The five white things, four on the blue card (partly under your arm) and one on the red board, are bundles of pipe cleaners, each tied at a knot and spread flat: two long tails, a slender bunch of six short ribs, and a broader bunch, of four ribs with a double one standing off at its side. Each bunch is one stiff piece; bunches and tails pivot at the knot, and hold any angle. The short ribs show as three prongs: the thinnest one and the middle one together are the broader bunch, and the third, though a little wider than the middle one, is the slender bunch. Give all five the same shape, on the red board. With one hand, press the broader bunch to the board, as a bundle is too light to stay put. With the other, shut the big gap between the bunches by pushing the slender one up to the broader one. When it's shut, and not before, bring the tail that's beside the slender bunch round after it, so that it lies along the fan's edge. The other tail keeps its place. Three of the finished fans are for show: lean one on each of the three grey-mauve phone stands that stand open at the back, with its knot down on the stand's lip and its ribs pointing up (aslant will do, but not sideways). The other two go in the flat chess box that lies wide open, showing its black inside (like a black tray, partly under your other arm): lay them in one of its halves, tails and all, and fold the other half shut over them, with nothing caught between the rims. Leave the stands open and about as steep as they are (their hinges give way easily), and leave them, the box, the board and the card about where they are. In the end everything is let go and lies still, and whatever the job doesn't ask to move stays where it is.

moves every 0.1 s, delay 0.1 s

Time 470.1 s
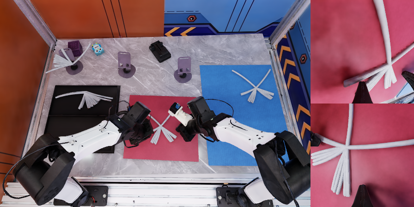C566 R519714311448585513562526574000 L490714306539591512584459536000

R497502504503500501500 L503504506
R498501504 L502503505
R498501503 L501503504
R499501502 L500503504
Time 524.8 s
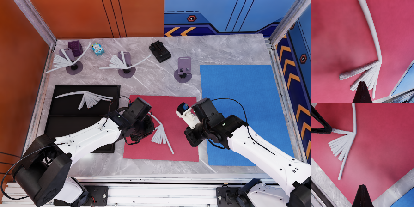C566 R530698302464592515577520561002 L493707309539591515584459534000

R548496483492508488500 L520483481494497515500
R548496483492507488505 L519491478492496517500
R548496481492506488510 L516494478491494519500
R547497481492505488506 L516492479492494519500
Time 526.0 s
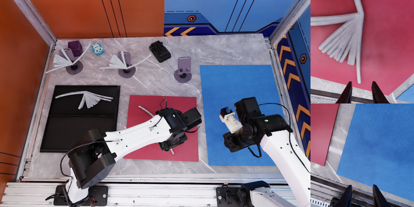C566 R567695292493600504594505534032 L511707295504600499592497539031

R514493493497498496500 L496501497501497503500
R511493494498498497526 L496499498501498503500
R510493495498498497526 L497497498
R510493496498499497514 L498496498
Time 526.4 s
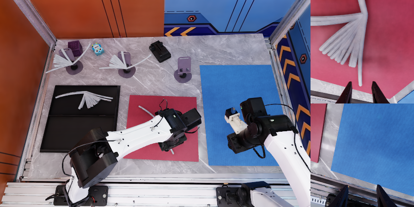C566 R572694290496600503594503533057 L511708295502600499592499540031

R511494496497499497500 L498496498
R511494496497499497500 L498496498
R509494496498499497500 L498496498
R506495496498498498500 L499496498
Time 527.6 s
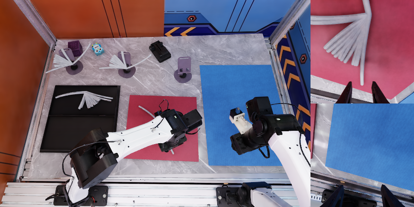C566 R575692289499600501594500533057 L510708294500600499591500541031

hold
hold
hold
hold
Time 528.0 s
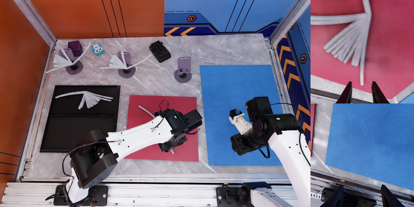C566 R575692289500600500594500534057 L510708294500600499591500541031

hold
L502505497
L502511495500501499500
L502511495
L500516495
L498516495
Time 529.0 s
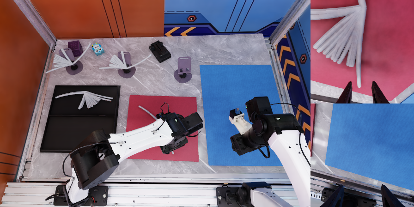C566 R575692289500600500594500534057 L512710294503600501592497540031

L495519496
L495521496
L495520496498500503500
L495519496498500503500
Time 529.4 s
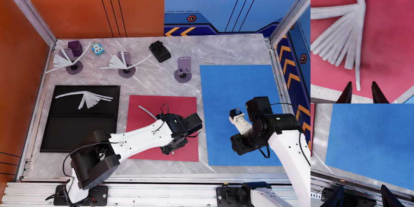C566 R576692289500600500594500533057 L512712294503600501592496540031

L495517496498500503500
L494515496498500503500
L494515495498500503500
L493515495498500503500
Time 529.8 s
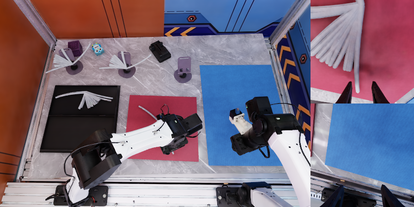C566 R576692289500600500594500533057 L512713294504600501592496540031

L494513496498500503500
L497507498
hold
hold
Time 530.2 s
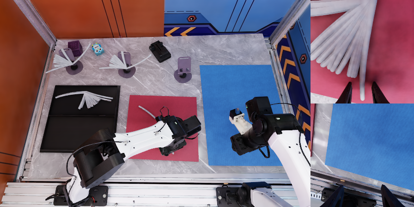C566 R576692289500600500594500533057 L511716293501600500592499540031

hold
L500501500500500500468
L500501500500500500468
L501501500500500500487
hold
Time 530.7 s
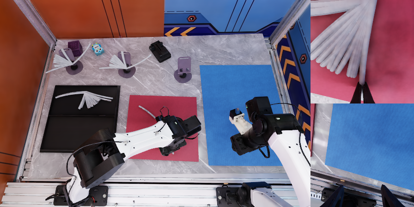C566 R576692289500600500594500533057 L511716293501600500592499540004

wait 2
L500491500
L500481500
L499465504
L500450509
L499449515502506502497
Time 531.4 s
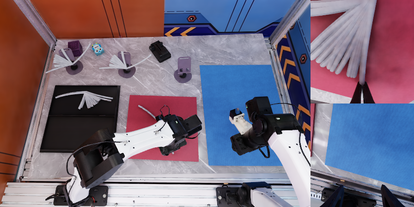C566 R576692289500600500594500533057 L511713293500600499592500540004

L495454517504512505497
L489464522506518510497
L485473527508521514497
L483481533508523516497
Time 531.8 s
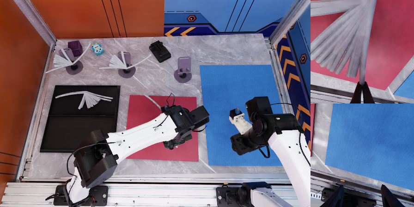C566 R576692289500600500594500533057 L514700298499600504595500530004

L482483536509524517497
L483481539509524516497
L484479540510525516497
L485479540510525516497
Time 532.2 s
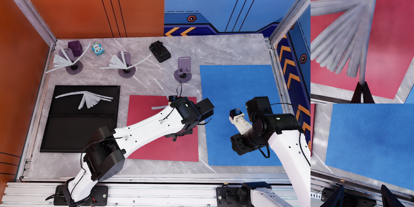C566 R576692289500600500594500533057 L513698307488598514599511509004

L485479540510526516497
L485479541510526516497
L486479542511526516497
L487478543511525516497
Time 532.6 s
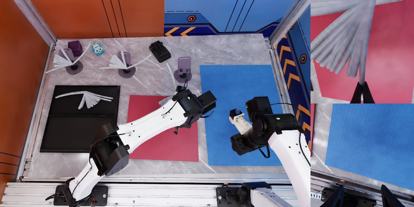C566 R576692289500600500594500533057 L512694318481595526596523487004

L489478543511525516497
L490477546512525516497
L490476548512525515497
L492475551512525514497
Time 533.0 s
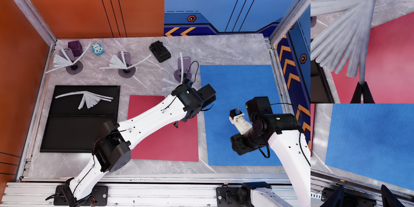C566 R576692289500600500594500533057 L509691329476588541585540465004

L494474554513525513497
L497474554513525513497
L498475553514525513497
L499476550514525513497
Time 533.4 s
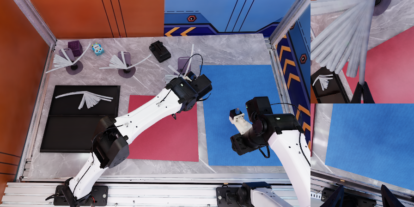C566 R576692289500600500594500533057 L508688341476582551571551451004

L499478548514525513497
L498477544514525513497
L500470543515525510497
L501462543517525508497
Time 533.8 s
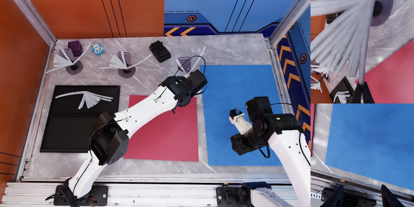C566 R576692289500600500594500533057 L507692351478576561548563439004

L503454544519525506497
L504451543519522504497
L505453540518518502497
L505457535516515500497
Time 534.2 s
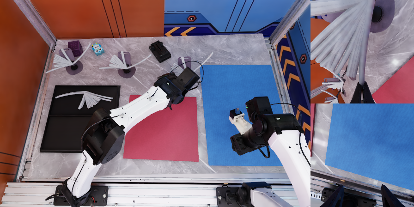C566 R576692289500600500594500533057 L507692360486570570525571434004

L504460529514513499497
L504460522512510498497
L504461519511507496497
L504463516510506494497
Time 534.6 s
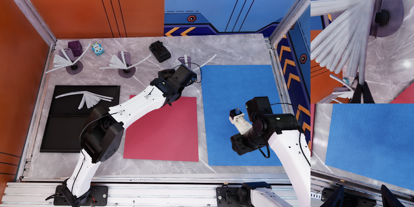C566 R576692289500600500594500533057 L507692366490565575513576436004

L503468514509505494497
L501471514508504494497
L501469514509504494497
L502467513508503493497
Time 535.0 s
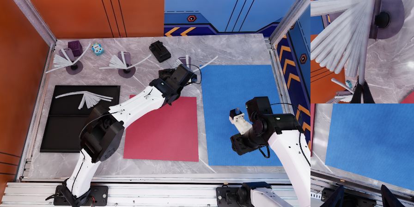C566 R576692289500600500594500533057 L507693368492564577509577437004

L502467511508502493497
L502464510508501492497
L502464510507501492497
L501465509507501493497
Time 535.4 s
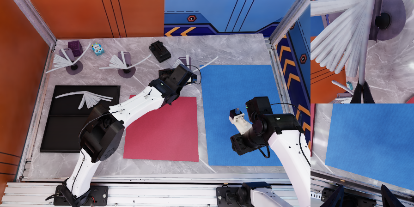C566 R576692289500600500594500533057 L508693368493563577508578437004

L501465509507501493497
L501467509507500493497
L501474506505500495497
L501487503503500497497
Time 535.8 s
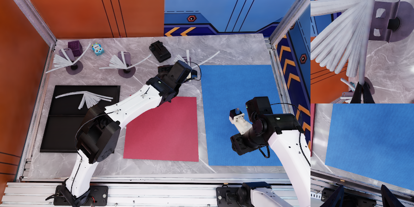C566 R576692289500600500594500533057 L508687370497560580511580441004

L502499501
L501504500
L501505500
L500505500
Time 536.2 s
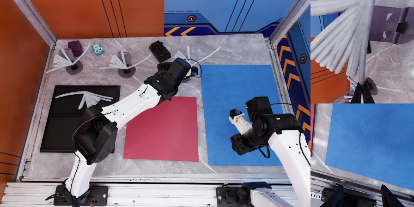C566 R576692289500600500594500533057 L508684371498558581513581443004

L500505500
L500504500
L500504500
L500504500
L500504500
L500504500
L500504500
L500504500
L500504500
L500504500
L500503500
L500503500
L500503500
L500502500
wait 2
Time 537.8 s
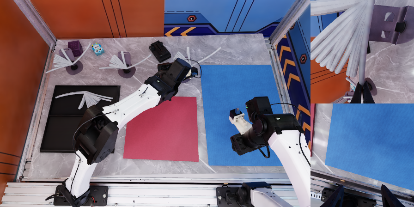C566 R576692289500600500594500533057 L508685371498558581513581442004

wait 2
L499507503
L498514506500499500497
L497524511500498500497
L496530514
L496521512
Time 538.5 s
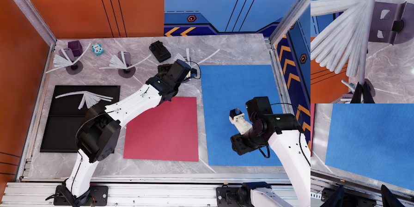C566 R576692289500600500594500533057 L507691372496560580512580441004

L498516511502498498497
L500511509503498498497
L501509507503499498497
L500512505
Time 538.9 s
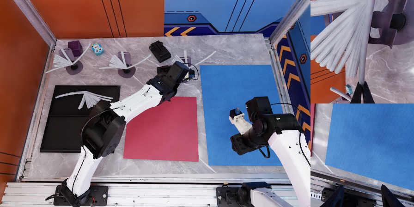C566 R576692289500600500594500533057 L507696374495560580513580441004

L499510504502499498497
L498509504
L497512501
L496515499
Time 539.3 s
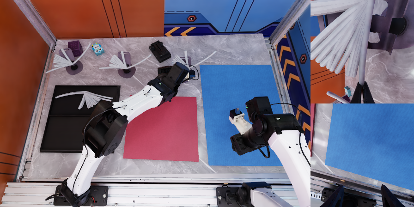C566 R576692289500600500594500533057 L508698376496559581514581442004

L496515497
L497515496
L497515495
L498514495
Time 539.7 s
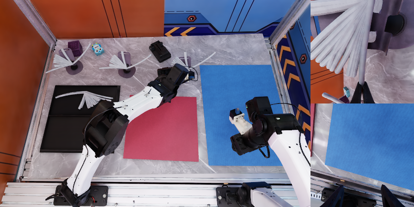C566 R576692289500600500594500533057 L507700375496559581514581442004

L498512496
L499509497
L499507497
L499508497
